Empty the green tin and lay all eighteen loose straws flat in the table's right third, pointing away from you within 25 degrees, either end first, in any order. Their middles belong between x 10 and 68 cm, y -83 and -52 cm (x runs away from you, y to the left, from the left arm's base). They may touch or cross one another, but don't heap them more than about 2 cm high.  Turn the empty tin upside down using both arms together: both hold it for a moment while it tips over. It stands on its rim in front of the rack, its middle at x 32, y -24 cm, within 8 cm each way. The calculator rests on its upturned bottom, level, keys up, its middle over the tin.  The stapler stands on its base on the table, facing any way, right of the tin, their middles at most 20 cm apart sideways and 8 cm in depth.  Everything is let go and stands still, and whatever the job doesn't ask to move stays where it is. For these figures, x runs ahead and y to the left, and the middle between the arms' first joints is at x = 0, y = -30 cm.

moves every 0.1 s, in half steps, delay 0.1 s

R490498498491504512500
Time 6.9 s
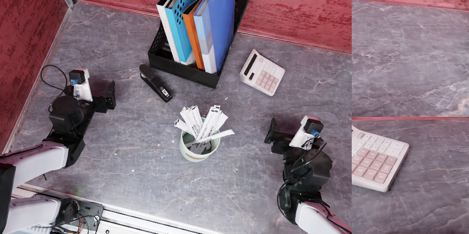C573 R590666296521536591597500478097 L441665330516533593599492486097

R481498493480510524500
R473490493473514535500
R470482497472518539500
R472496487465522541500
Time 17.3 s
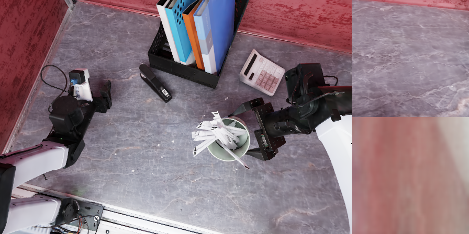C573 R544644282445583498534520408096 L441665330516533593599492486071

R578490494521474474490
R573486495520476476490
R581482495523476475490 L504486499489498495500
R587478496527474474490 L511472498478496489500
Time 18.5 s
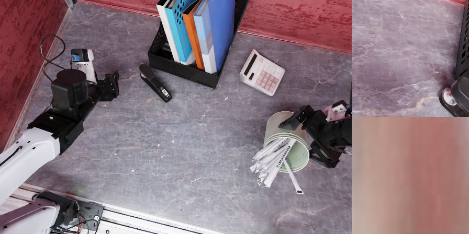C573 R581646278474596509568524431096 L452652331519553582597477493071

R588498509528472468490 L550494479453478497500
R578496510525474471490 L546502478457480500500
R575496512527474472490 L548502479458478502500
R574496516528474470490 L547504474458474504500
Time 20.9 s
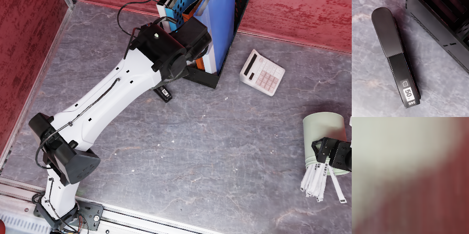C573 R612658275507591541597503477096 L493645327487591539591495541071

R517472525514500491490 L482502489497496512500
R515474522514500493490 L485502492498498510500
R512476517512500495490 L491502494498498508500
R507482512507500498490 L497502497
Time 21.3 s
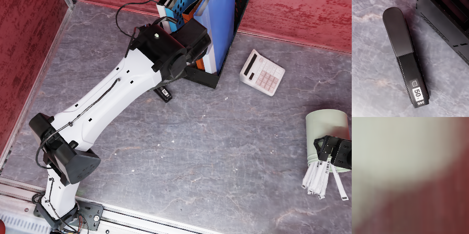C573 R613656277509589545597501477096 L490645326483591538591499542071

R504488509
R501492506
R499496504
hold
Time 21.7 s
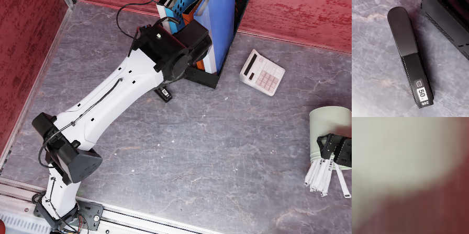C573 R614654278511588547597500477096 L490646326481591538590501543071

hold
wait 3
R498504500
R497504489511500497490
R494504480524500495490
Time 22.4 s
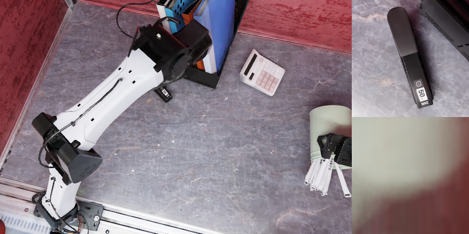C573 R614654278510587548597501478096 L490646326481591538590501543071

R492504471537500492490
R492500473542500489490
R495494485548498487490
R498490491549498485490
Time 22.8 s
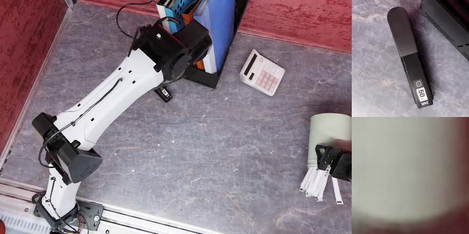C573 R613656272513580559597502476096 L490646326481591538590501543071

R499488494551496485490
R499486498551496485490
R500484502553496486490
R497482503553496486490
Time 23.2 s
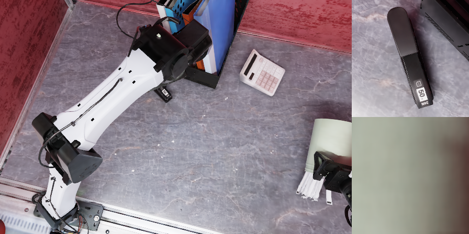C573 R612657268517565574597502476096 L490646326481591538590501543071

R504480528548496487490
R510476552545496486490
R518474572538498489490
R518480580531498491490
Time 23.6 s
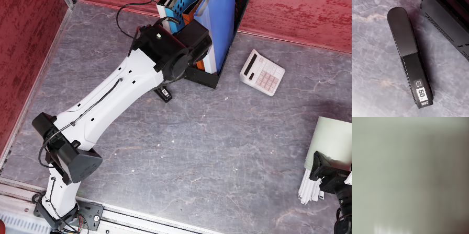C573 R613657270519549585597502477096 L490646326481591538590501543071

R518484580527500492490
R522480579525504492490
R530470581525508492490
R534460582523508489490
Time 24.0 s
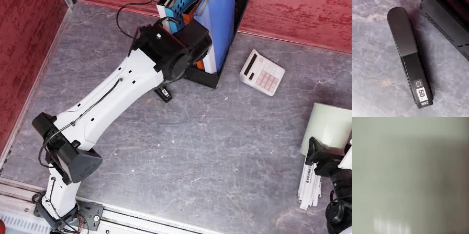C573 R613660280516545588598503481096 L490646326481591538590501543071

R536462583523510489490
R532470580520508493490
R529478577518508494490
R529480575515508495490
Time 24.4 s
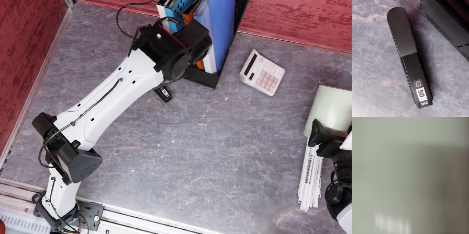C573 R617658294517538591598502481096 L490646326481591538590501543071

R529458558503508497490
R529436542492508500490
R527430507476508505490
R521444472461508509490
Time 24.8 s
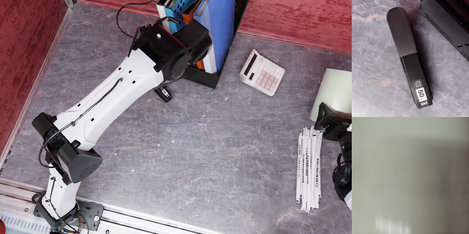C573 R621651305518536592598501480096 L490646326482591538590501543071

R511486431454508510490
R503528402454506512490
R496560390454506514490
R489564390458502513490 L495526513500490500500
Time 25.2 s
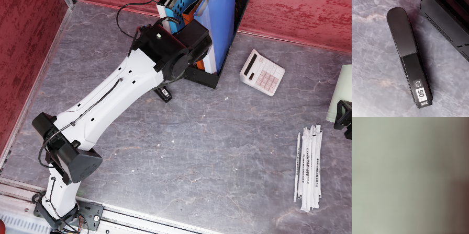C573 R625641298520549585597500478096 L490646326482591538590501543071

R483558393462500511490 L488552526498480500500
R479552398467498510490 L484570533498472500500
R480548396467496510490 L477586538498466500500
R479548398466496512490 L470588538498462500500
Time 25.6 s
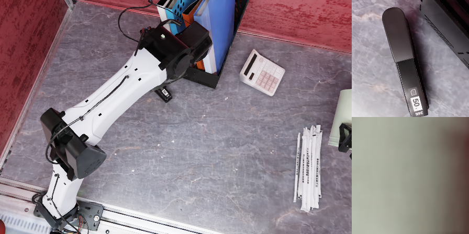C573 R625645283520562576597499475096 L490652329479591536587500549071

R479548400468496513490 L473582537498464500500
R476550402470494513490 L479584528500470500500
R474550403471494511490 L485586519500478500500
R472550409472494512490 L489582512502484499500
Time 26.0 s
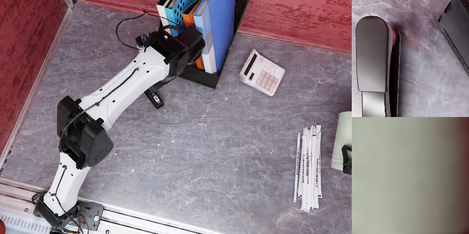C573 R626648269518572567597499474096 L487666334474591531579501562071

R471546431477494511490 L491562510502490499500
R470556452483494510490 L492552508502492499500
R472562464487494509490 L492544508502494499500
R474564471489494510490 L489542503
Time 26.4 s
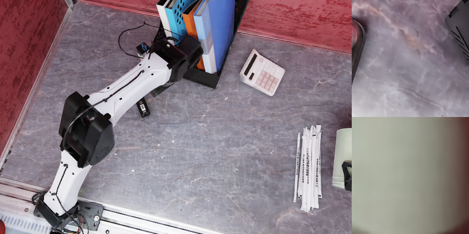C573 R625652260517578560597499475096 L487675335474591531576500565071

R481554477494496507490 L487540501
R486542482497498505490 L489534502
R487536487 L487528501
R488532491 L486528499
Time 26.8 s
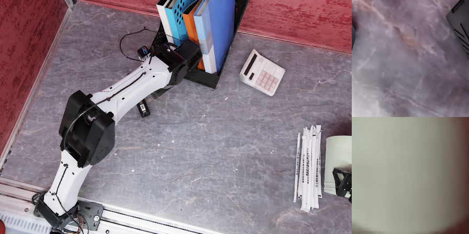C573 R623658257514581557597500476096 L488679336474591532576499565071

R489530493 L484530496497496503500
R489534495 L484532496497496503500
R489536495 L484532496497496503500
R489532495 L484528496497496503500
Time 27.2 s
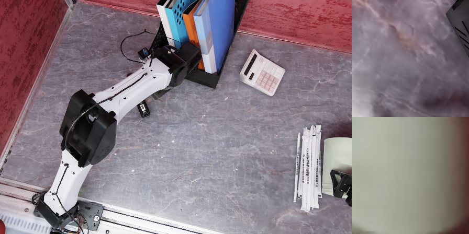C573 R623661256514581557597500476096 L488682336475591532576498565071

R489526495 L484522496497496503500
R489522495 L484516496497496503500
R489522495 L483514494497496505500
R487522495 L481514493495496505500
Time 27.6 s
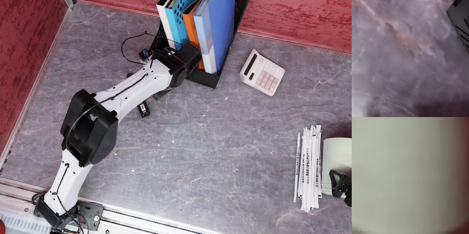C573 R624661256515580558597499476096 L488683336475591532576498565071

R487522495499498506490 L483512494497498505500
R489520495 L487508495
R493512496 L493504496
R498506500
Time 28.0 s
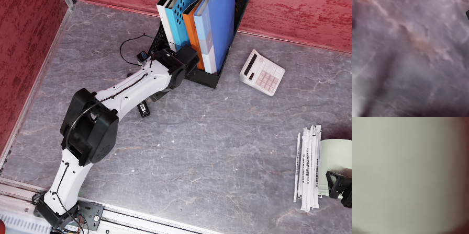C573 R622664255513581558597501477096 L486685335473591530575501566071

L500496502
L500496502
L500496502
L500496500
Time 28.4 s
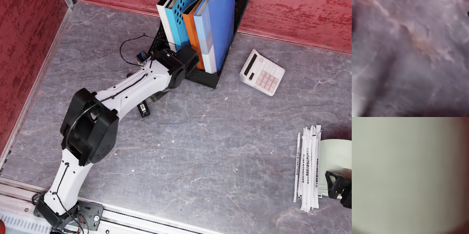C573 R622664255513581558597501477096 L486685335473591530575501566071

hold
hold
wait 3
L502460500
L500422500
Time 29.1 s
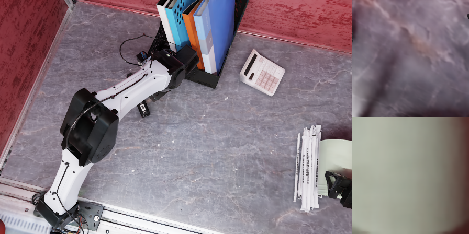C573 R622664255512581558597501477096 L485685335472591530575501566071

L500386500
L498368500
L475388477493512496500
L450412459485524494500
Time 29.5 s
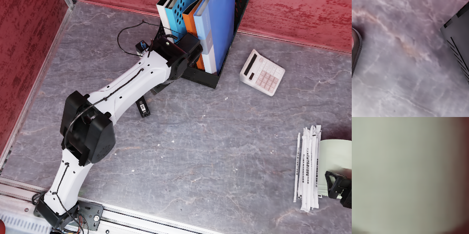C573 R622664255512581558597501477096 L487672337474591532575499566071

L432448442477536492500
L433466445477544486500
L451496455480546479500
L468520463485548476500
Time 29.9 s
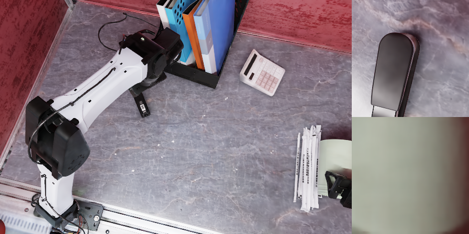C573 R622664255512581558597501477096 L474665328476594524583507556071

L494546484491538477500
L516554502499528479500
L531548516507518481500
L531532518508512483500
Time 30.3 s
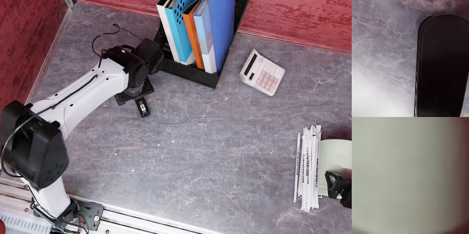C573 R622664255512581558597501477096 L467674322483597518590508543071

L527528515508508485500
L523526514505506487500
L520530509503504488500
L519528507500504490500
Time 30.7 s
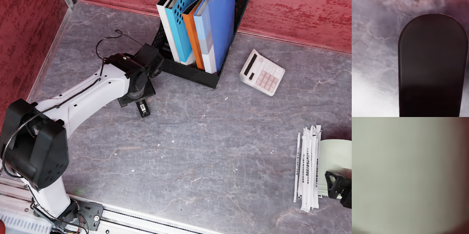C573 R622664255512581558597501477096 L469678324486597521591504541071

L519524507500504492500
L518524504500504492500
L516524502500504492500
L514526501498504493500
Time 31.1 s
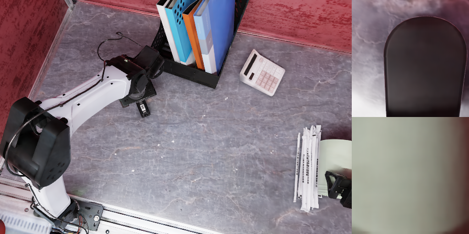C573 R622664255512581558597501477096 L469681324487597523591503541071

L514526501498504493500
L514522501498504493500
L514516501498504491500
L514512501500504492500
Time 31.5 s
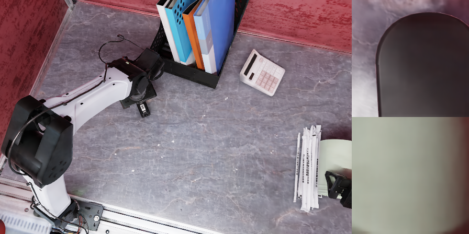C573 R622664255512581558597501477096 L469683324487597522591503541071

L515510499498504491500
L513508499498504493500
L515506499498504493500
L512506501499504494500
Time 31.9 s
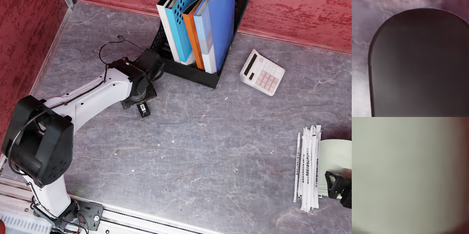C573 R622664255512581558597501477096 L470684324488597522591502541071

L508506500
L504504499
hold
hold
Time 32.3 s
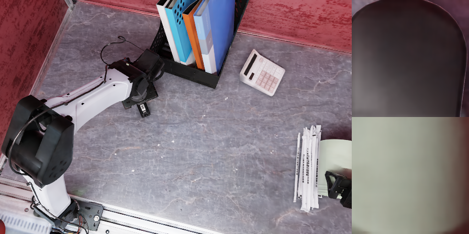C573 R622664255512581558597501477096 L471685324491597522592500539071

hold
hold
R481500504 L498502500500500502460
R461500507 L498502500500500502460
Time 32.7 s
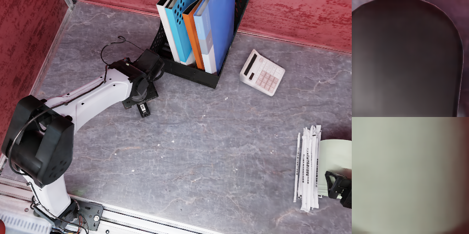C573 R622664255512581558597501477096 L471685324491597522592500539061

R444500509 L498502500500500502462
R438500510 L498502501500500500481
R443500507498506500490 L500502502500500500482
R447504506498508500490 L500502500500500500482
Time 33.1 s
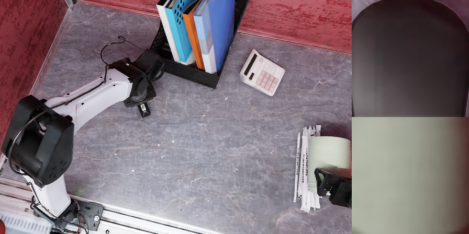C573 R613664258510580559598501481096 L471685324491597522592500539033

R454506503498510500490 L507474496
R461506501498512500490 L514444491
R469504501498512500490 L519418488
R473502502498512500490 L544422478
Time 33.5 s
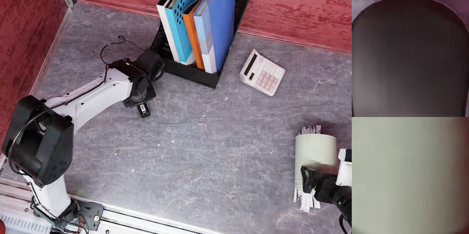C573 R604664260509581558598501482096 L471684323490597520592502539033

R471504501499512498490 L567434469505498497490
R469504501499510498490 L579450455505496497490
R482504498499510498490 L555458468505494497490
R488494497499512498490 L554466472507492498490
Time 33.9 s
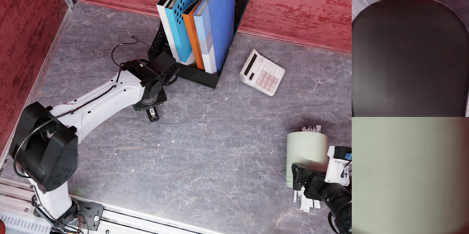C573 R598664261509581558598502482096 L481678317490598519594502535033

R490488498499512498490 L556472472506490499490
R484480500499510498490 L568474467506490499490
R491478502500508498490 L557474475506492499490
R497466503501510496490 L556474472506492499490
